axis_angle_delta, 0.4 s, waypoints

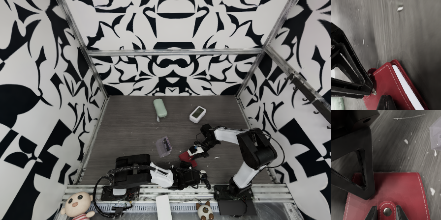R 186 -99 46, -33 66 -68, 89 45 0, 21. L 146 -81 35, 68 -42 -61, -64 7 -76, 0. Camera -122 64 896, 62 0 -78, 0 -100 0

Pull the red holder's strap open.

right rotation: -0.95 0.06 -0.29 0.4; gripper: 3.8
left position: -0.2 0.4 -0.9; rotation: 0.70 0.63 -0.34 2.1
